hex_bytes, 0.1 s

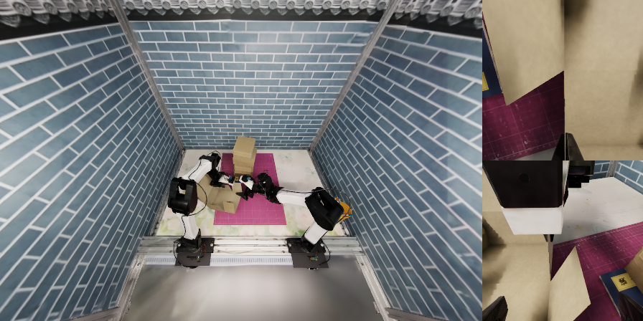R 3 758 420, -86 40 31, 32 -3 95, 93. L -110 783 440, 36 93 -11, -31 0 -95, 2. Camera 884, 1 76 64, 100 -1 0

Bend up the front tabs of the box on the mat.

80378F7E37FA7C482C000800800800800800800FDE
